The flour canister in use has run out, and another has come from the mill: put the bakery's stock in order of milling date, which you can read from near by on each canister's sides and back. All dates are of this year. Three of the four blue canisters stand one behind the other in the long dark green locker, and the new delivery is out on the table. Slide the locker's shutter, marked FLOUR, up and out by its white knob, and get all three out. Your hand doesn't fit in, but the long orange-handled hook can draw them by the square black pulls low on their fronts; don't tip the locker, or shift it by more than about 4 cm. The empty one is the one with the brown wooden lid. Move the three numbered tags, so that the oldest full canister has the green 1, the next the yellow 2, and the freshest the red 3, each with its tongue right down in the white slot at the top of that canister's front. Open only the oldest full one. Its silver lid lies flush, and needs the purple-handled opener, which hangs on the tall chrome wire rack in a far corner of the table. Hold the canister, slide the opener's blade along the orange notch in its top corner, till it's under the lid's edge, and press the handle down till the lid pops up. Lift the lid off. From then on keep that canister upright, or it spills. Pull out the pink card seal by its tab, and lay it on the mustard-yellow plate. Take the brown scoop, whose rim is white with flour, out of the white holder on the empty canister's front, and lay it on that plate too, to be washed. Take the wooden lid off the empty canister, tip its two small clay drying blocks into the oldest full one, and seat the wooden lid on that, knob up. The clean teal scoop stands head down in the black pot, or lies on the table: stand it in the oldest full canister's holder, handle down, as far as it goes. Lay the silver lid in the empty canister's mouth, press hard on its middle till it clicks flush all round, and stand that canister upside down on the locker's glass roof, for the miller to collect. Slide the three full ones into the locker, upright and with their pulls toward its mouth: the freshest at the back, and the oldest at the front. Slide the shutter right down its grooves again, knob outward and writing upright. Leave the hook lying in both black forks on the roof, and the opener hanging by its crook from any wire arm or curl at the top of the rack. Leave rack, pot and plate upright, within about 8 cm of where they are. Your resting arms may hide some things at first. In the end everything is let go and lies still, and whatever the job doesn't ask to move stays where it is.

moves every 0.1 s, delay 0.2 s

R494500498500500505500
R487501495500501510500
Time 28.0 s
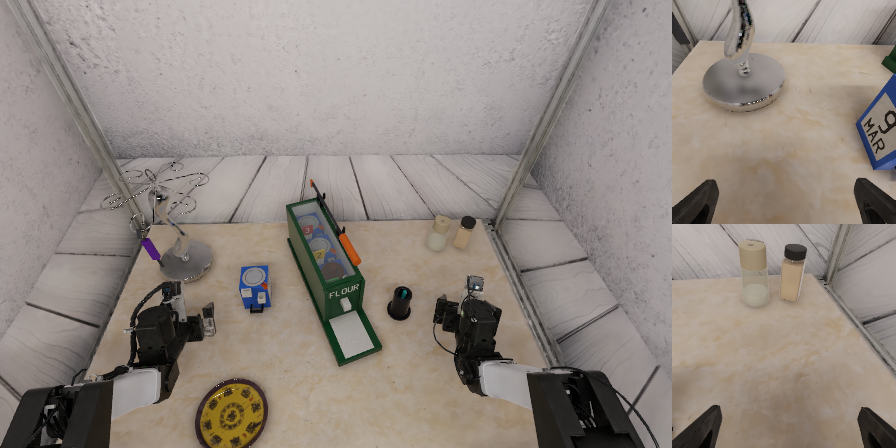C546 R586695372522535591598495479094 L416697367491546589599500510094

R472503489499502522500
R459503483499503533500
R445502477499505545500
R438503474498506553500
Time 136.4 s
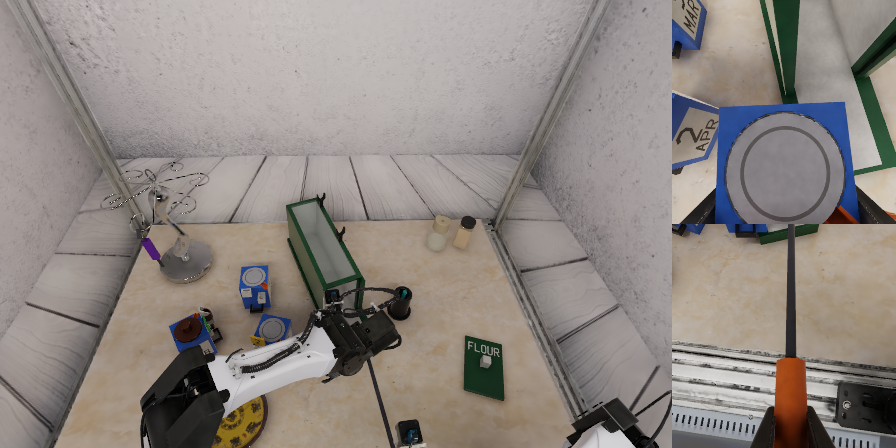C546 R533677277487581557599505516020 L498692339490583556599508507071

R492483532508493501490 L504492444507562492490
R492478531508492501490 L503499440506560493490
R495468530509493500490 L505502450505548492490
R497458529510493500490 L507501461504536491490
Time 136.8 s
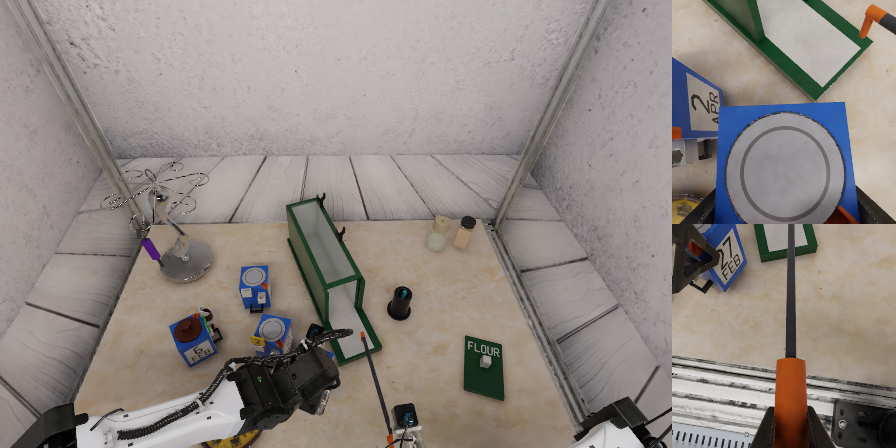C546 R533675285487578561598503518020 L489693319523583550587506451071

R497448530512493501490 L515500483505519488490
R501445532514493500490 L519499498505507487490
R495453541517491502490 L522497506505502486490
R487461549520488504490 L521498507505500487490
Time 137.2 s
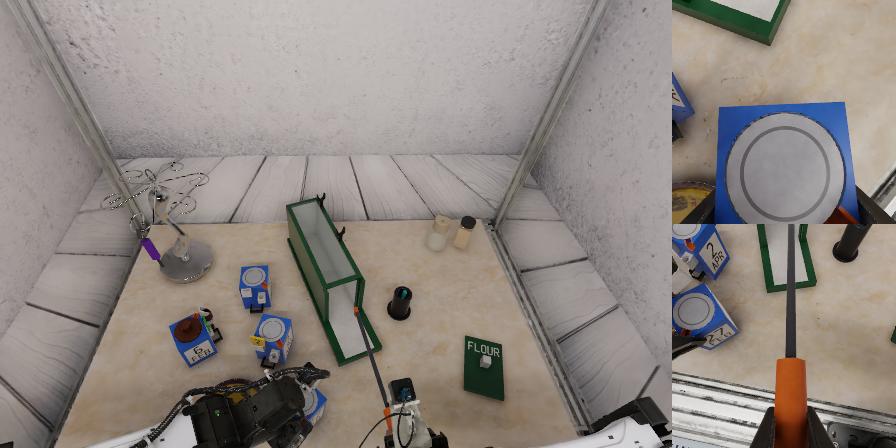C546 R531663293483573566597503522020 L485698309534584542572506431071

R481469555521486507490 L518499505504500489490
R475473557521485508490 L515500504503500492490
R473475559517483507490 L513500503502500493490
R470474561514482507490 L511500503501500494490
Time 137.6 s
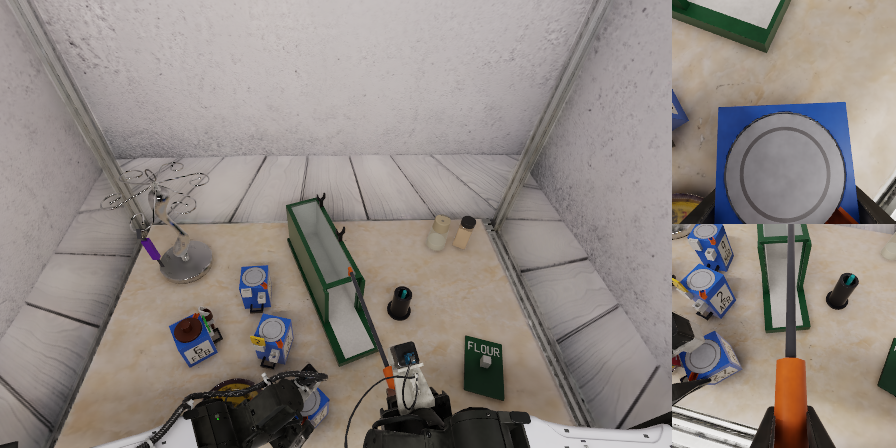C546 R531657309477562575596501529020 L487699309537582544572505431071

R470475561510481507490 L510500503501500494490
R469476560507479507490 L510500503501500494490
R469477561506481508490 L509501502501499494524
R469478563506484508490 L509501502501499495524
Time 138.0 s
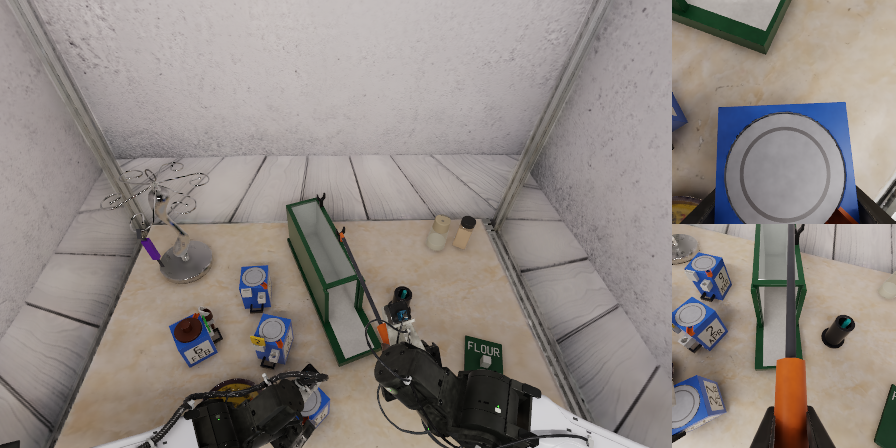C546 R530656329473558577594498535020 L487699309537582544572505431071

R469474565508487510490 L508501502501499495522
R469468568510490512490 L506503501500499496500
R471467570511492512490 L506504500499499496500
R472469571511494512490 L505505500499499496500
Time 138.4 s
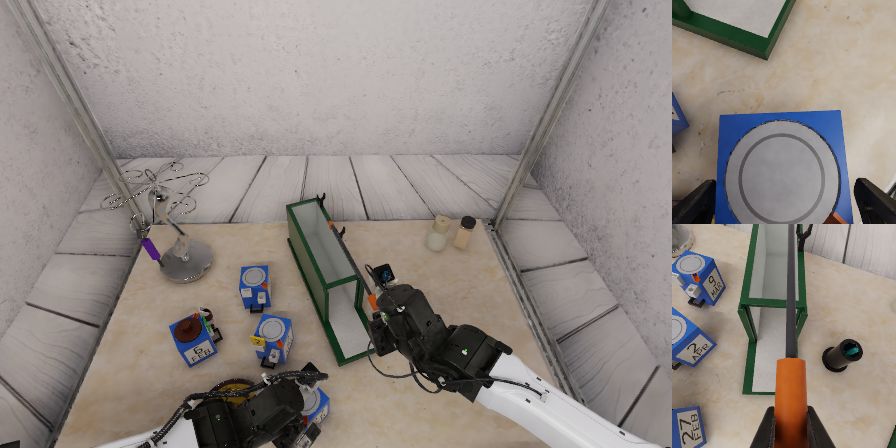C546 R527660347471563572592497540020 L488698310538581545573505431094

R474471571511494511490 L505505499499499497500
R475472571511495510490 L504505499
R476474566510495509490 L502504498
R477475561509496508490 L502503498
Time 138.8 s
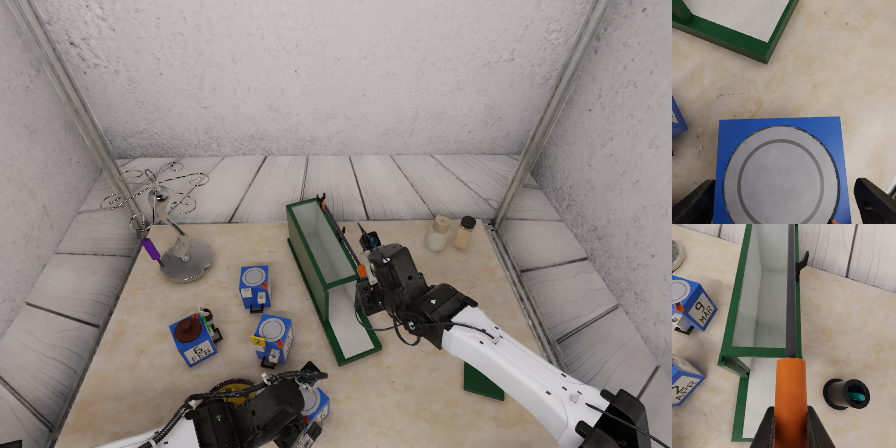C546 R522662367470563572592499539020 L489699311539580546573503432094

R479479552508496508490 L501502498
R481483546506497507490
R483488539504497506490
R484490536503497505490
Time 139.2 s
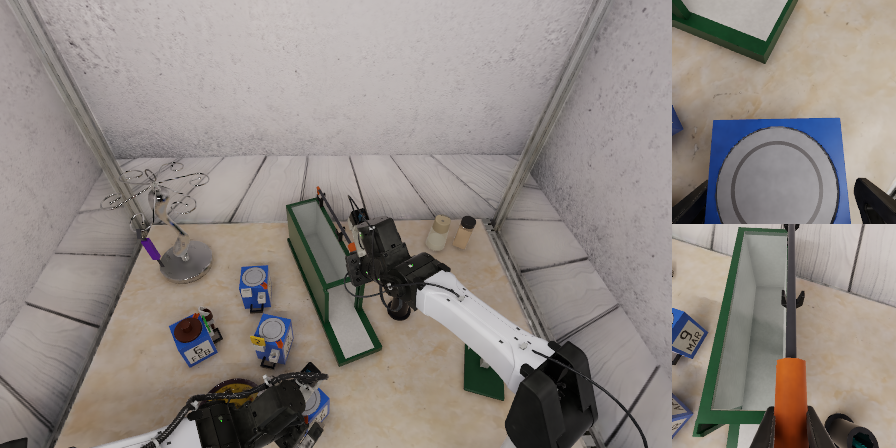C546 R518664382470564571592500539020 L489699311540580546574502432094

R486488531504497505490
R489485528505498505490
R491482521506498506490
R493480516506498506490
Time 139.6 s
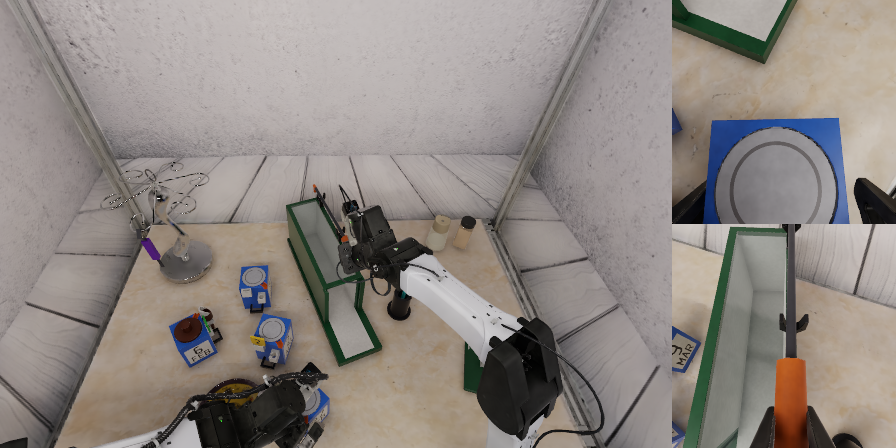C546 R515667389471566569592501538020 L489699310540580545574502432094

R494480513506498506490
R495480512507498506490
R495481513507498506490
R494481513507498506490
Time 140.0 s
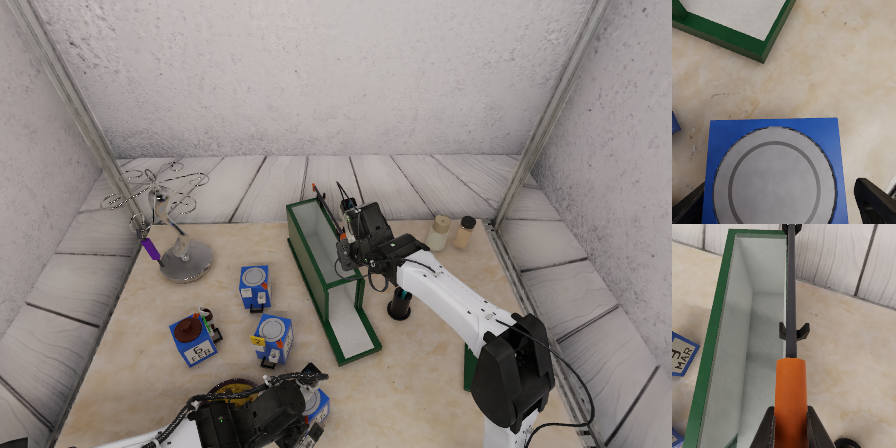C546 R514667390471566569592501538020 L489699310540580545573502432094

R494481512507498506490
R494483510507499505490
R494488507505499503490
R495492504503499502490
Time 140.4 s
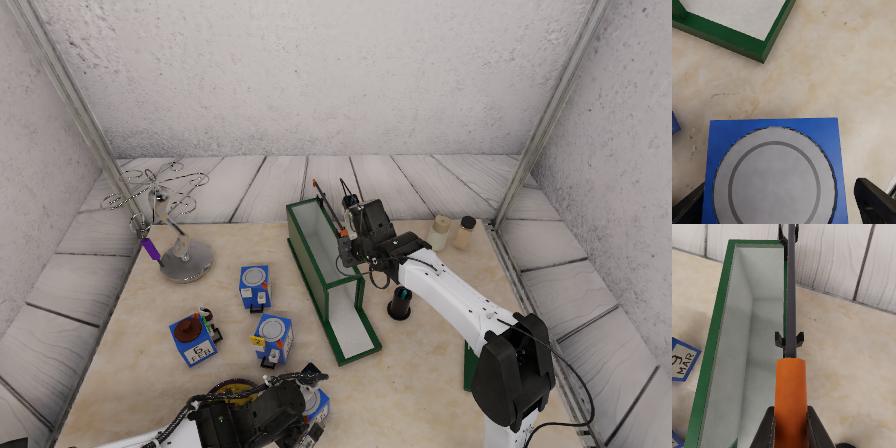C546 R514664393469563571592503538020 L489699310540580545573502432094

R497495502
hold
R500502499
R500503498
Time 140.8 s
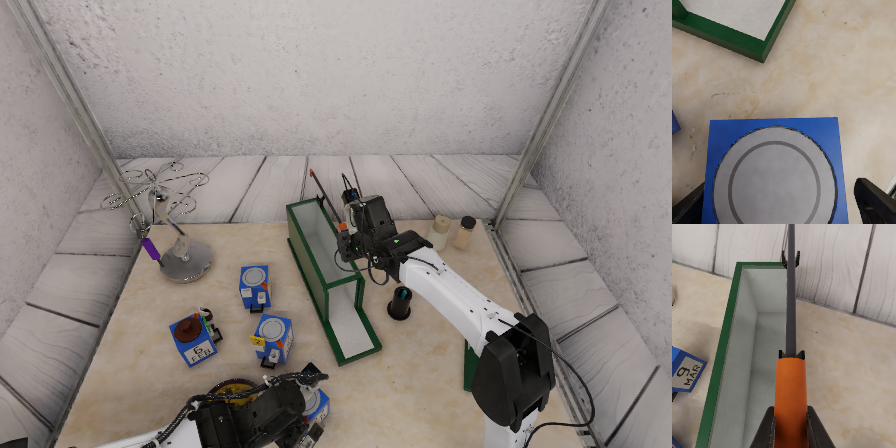C546 R513662394467560573592504539020 L489699310540580545573502432094

R500503498
R501503499
R501503499
R501503499
R500503499
R501503499
R501503499
R501503499
R500503499
R500503499
R501503499
R501505499 L496496497
R501508499 L493492494
R500511500501500500490 L484485489499500502500
R500512501 L477478485499498503500
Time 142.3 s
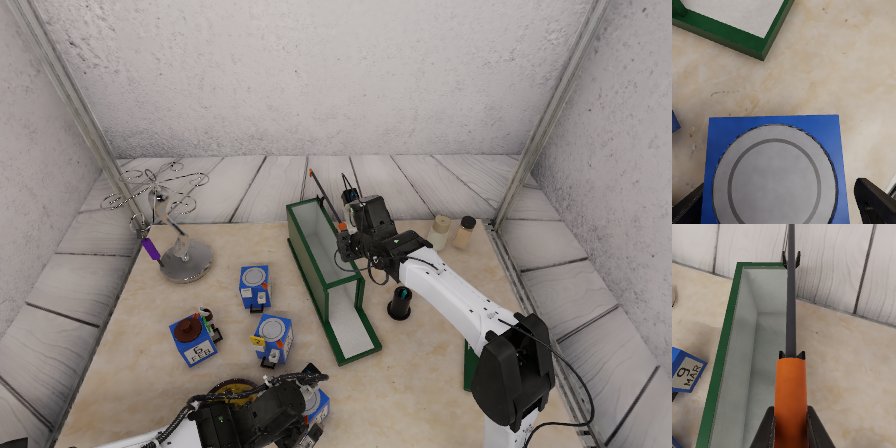C546 R513662394467561572592504539020 L489699309539581545573502432094

R499510502 L473472486498500505500
R499506503504500502490 L474467489498501506500
R498504504504500502490 L476463500497518512500
R498503503504500502490 L477463506495536518500
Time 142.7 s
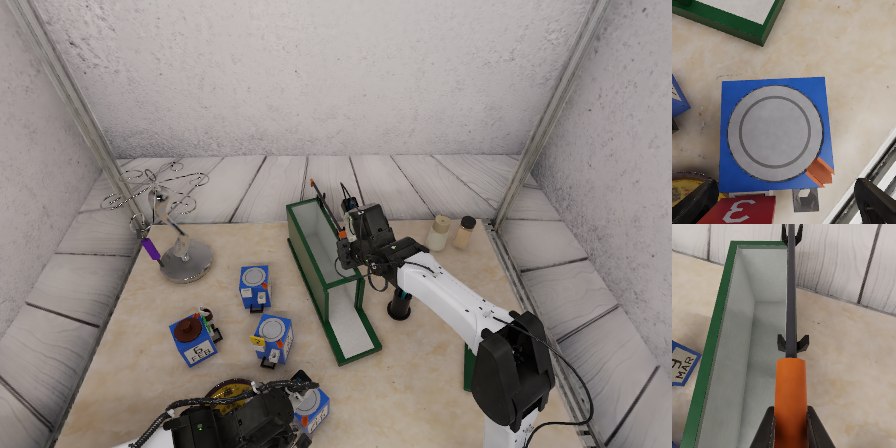C546 R513669393468563571592503539020 L483692304538582542572503430094

R498501502503499501490 L473464520494553522500
R499502501 L472466524492566524500
R500502500 L473477534494571516500
R501502499500500500490 L474483543496574507500
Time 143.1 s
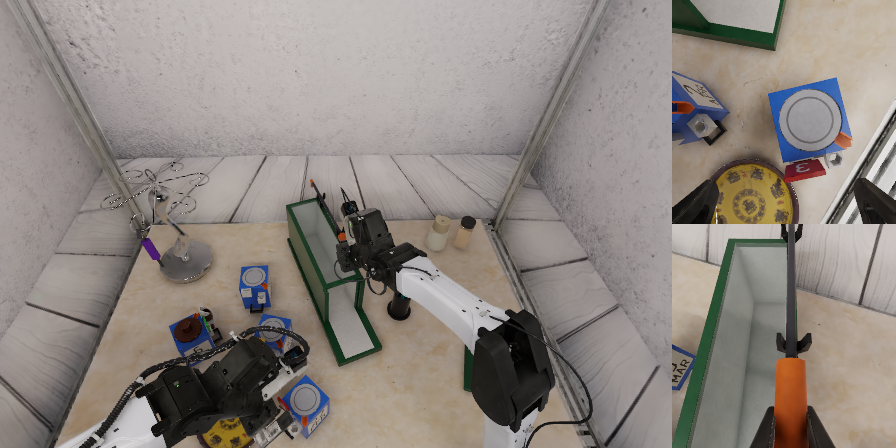C546 R513671394467561572592503539020 L475680315532590528548510413094

R501501498 L476492546496571496500
R500501498 L479498547496568488500
R500501498 L482503545496545489460
R501501498 L485505541497521493460
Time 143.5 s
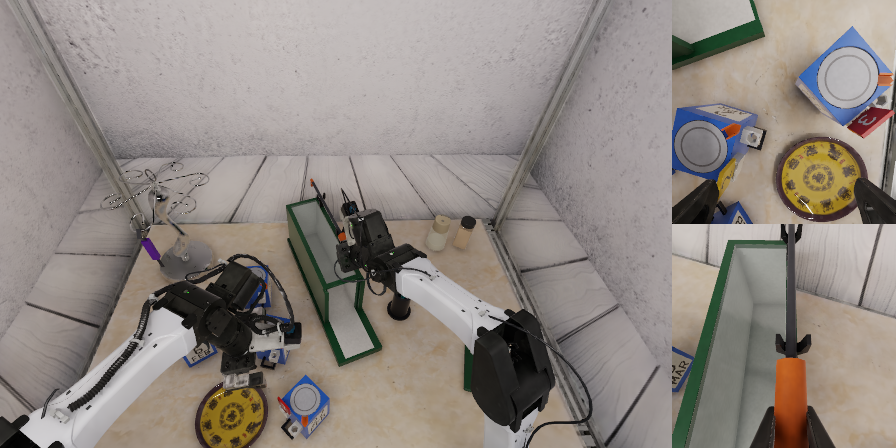C546 R513671394467560573592503539020 L466678331533594504496506400094

R501501498499500500526 L492500521498508495470
R501502497499500500527 L499494503499504496491
R501502497499500500523 L502491495498503496495
R501502497 L503492495498502496500
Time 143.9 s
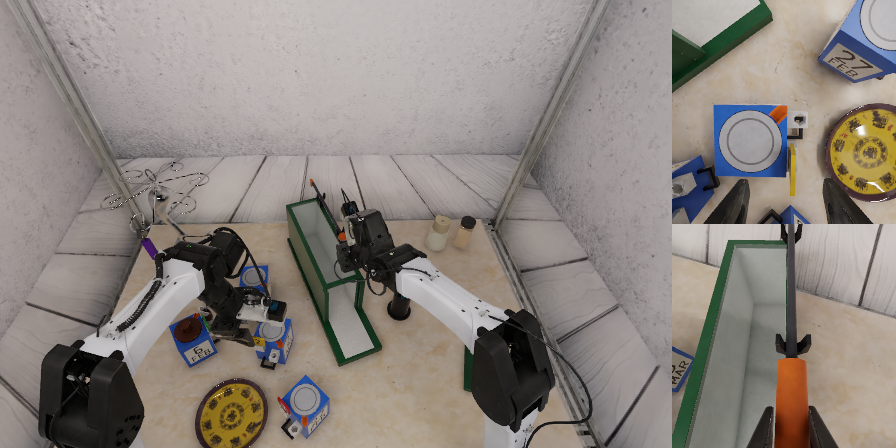C546 R513671394467560573592503539044 L461682343536593497480505402046

R501501498 L503492495498501497500
R501501498 L503492496498501497500
R501500498 L502493496498500497500
R501500498 L501496497
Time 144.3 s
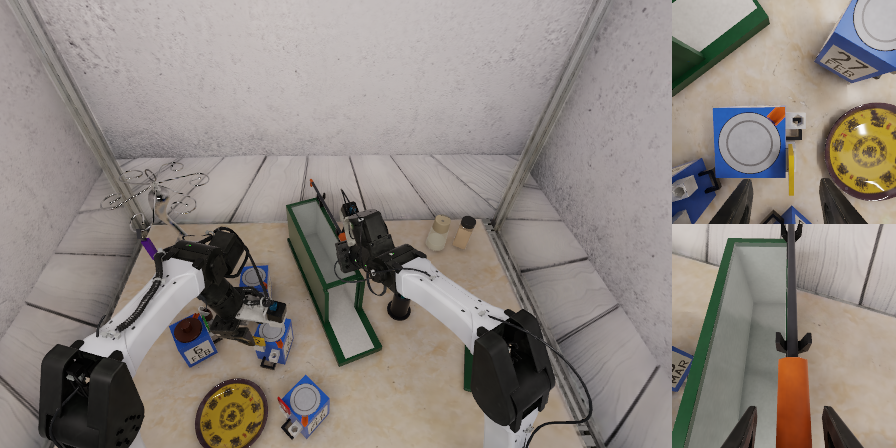C546 R513671394467560573592503539045 L461681342537593496479505402046

L500498497
R500498499
R500498499
R500498499
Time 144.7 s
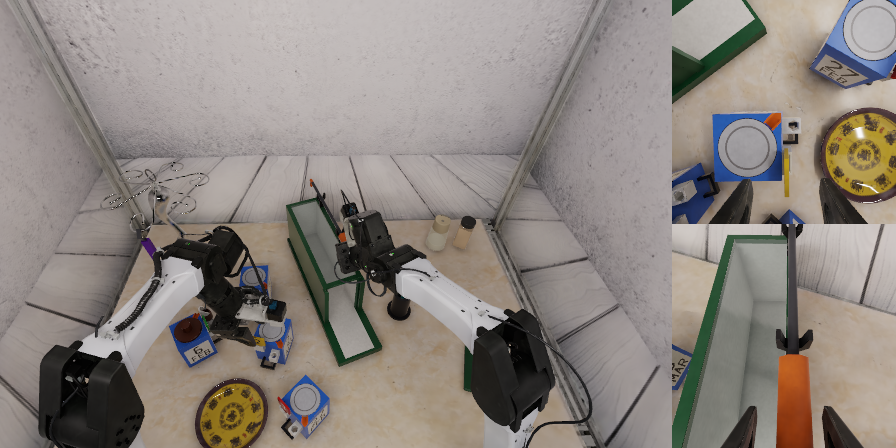C546 R513672394467561572592503539045 L462680341539592494479503402046

R501498500 L499500502
R500498500
R500497500
R500497500
R500497500
R500497500
R500497500
R500497500
R500497500
R500497500
R500498500
hold
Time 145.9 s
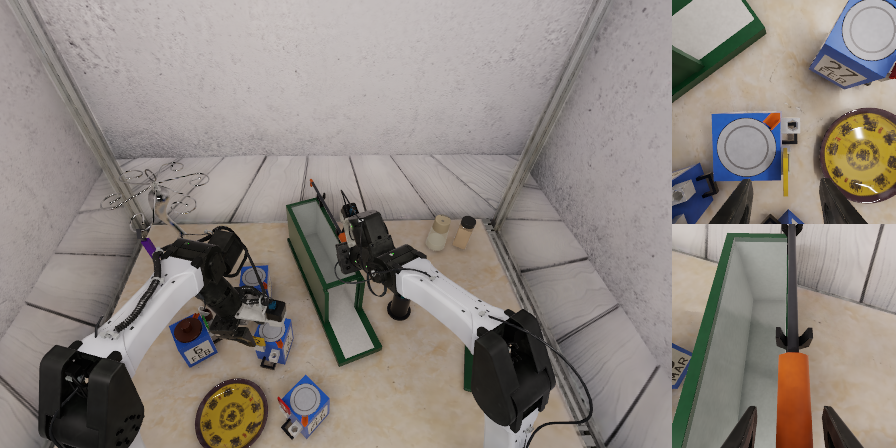C546 R513672393467561572592503539045 L462680341539592495479503402046

hold
hold
R501496497 L499504500501500500477
R503491494 L499509501501501500477
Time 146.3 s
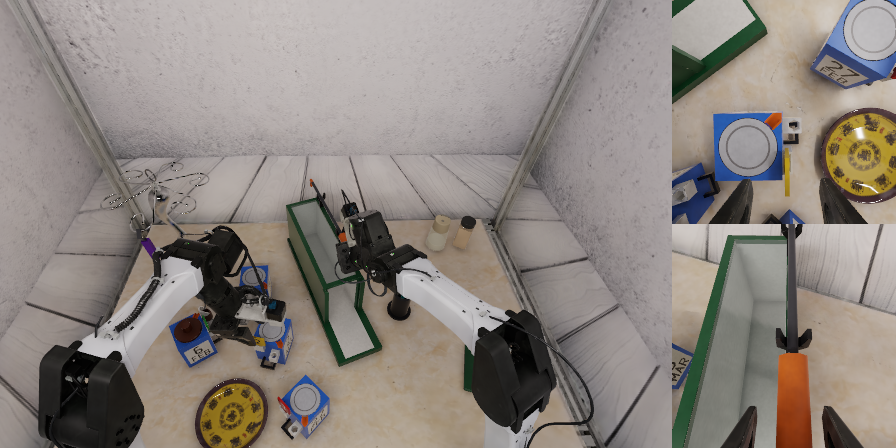C546 R514672393467561572592503539045 L462680342540592495479504402046

R506484486499500499500 L499515501501501500488
R509479479497500498500 L499521499
R514477473497505503500 L499523499501501500500
R518478471497510508500 L500523500
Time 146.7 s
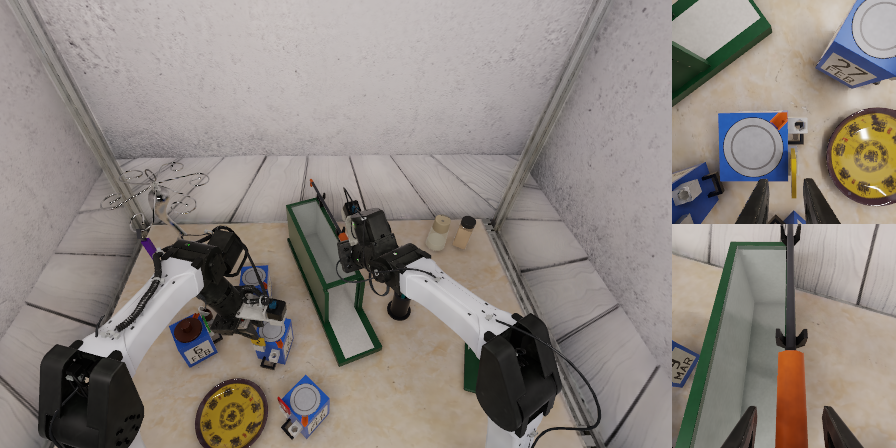C546 R515667391467561572592504539045 L462682343540592496479505402023

R526483468498524522500 L499520497500501501500
R534490467499536534500 L498516494498501501500
R540500464498544540500 L498511493
R542500466499548543500 L498509493
